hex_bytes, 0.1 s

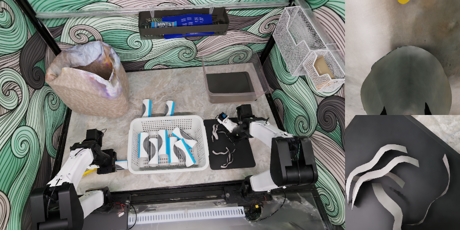R 272 902 376, -15 97 20, 75 -2 66, 14. L -281 888 230, 21 98 3, -8 -1 100, 42. Camera 919, -1 87 49, 100 2 0

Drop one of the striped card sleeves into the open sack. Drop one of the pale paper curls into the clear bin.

8008008007FF8027ECFFF7FB7E37DE80F7F87F896B
